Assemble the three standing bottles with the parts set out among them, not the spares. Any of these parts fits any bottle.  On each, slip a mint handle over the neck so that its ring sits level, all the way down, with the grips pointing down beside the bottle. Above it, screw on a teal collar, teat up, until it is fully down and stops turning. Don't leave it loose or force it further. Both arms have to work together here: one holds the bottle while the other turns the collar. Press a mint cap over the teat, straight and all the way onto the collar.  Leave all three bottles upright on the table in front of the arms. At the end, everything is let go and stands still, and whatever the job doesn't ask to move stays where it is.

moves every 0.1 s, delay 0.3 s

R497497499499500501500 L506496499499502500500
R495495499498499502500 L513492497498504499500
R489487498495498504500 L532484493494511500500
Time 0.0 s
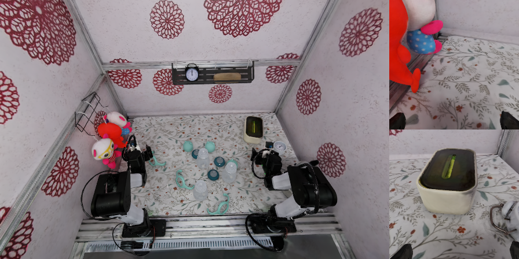C550 R594704383512530595599495489094 L412697384469530590595500532094

R483481498493498506500 L550476489492518500500
R479476498490497508500 L568477484488525502494
R479479496486497509500 L576483480484529503494
R481486491482497509500 L581494475480532505493
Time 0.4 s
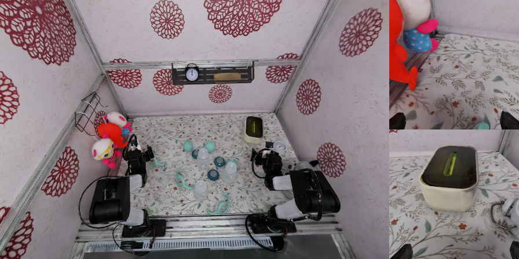C550 R592700381510533594599496491094 L419692382476533591597501525094

R480489486479496509500 L582500470478533506500
R479489482477494509494 L582501467478533507494
R477485479476493509494 L582498466480533507500
R473483473475491507494 L581496467481532506500
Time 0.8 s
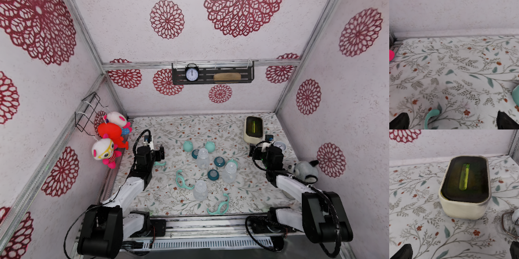C550 R586690381504541591600503494094 L445684378505542591600505492085

R468482468474489505500 L580495469482532505500
R462482460472486502495 L580502476482530506500
R459482455471484500500 L580506481482529506500
R454486447469481496500 L565509487485523505500
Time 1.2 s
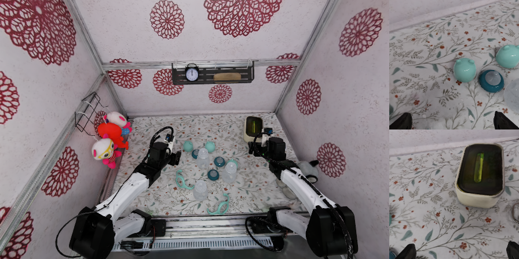C550 R577680376492559580600509503085 L477680369535559573588505453082

R452493442466479493500 L549507492489518504500
R448511437463473484500 L525504494493511502500
R449524434462469477500 L512499496496506501500
R462531443468472475500 L505497496498503500500
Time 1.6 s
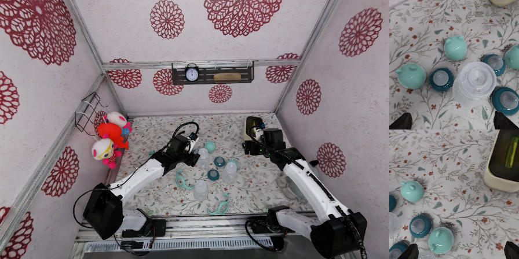C550 R562671367480574564598509520083 L498683367547570555575501434082

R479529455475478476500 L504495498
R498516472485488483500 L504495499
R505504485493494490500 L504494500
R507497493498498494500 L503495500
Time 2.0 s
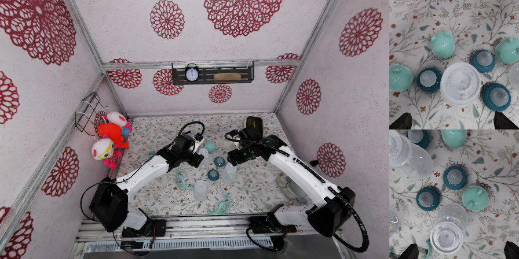C550 R544680349483595527586501550083 L499684366547572551573500432082

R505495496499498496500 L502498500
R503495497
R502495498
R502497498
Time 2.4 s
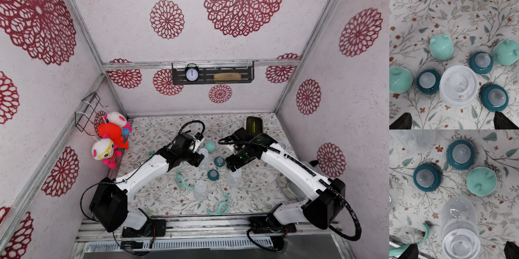C550 R545681347487596523585498553083 L500683366549572550572499431082

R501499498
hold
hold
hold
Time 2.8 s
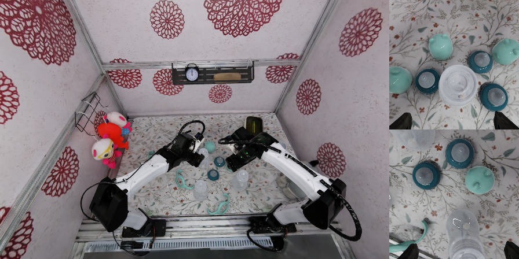C550 R546680346489597523584497554083 L500683366548572550572499431082

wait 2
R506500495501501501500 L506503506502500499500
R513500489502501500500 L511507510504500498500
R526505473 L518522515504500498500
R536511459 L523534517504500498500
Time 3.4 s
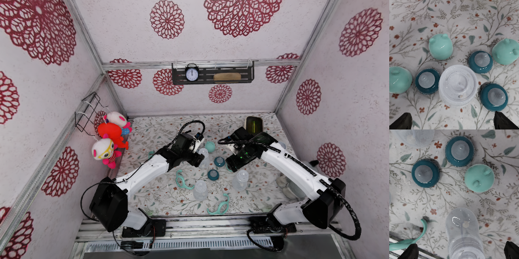C550 R546680346489597523584497554083 L500683366548572550572499431082

R533514461500500501500 L522540516
R525515471 L517541515501499500500
R512512485 L510528512501498499500
R505511492 L506517509501498499500
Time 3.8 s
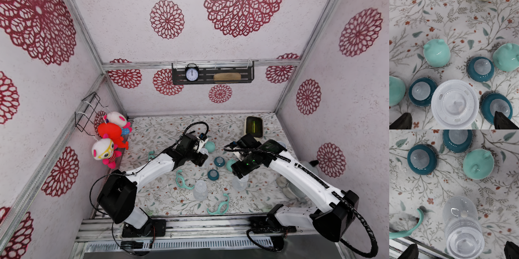C550 R554682336489596525584496554083 L507692370550571549571500429082

R502506496 L502507504
R502505497 L500504502
R502505497 L499504500500498500460
R502505497 L498504500500498500460
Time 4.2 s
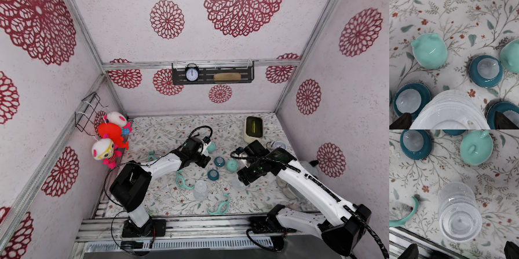C550 R557684333489596525584495554083 L510700373550572549570500429082

R501504497 L498505499500498500478
R500501498 L498505499500498500484
L497500499500498500484
L497495498500498500484
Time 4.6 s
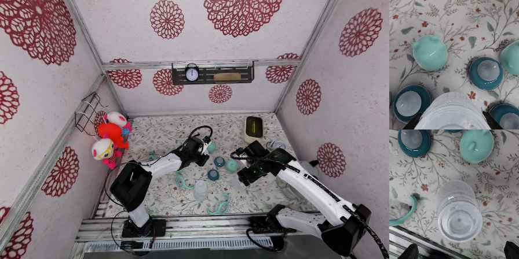C550 R558685332490597523584496554083 L510700373550571549570500429058

L488482495498497500490
L480469493496496500490
L456467495495491499490
L436467501496487498490
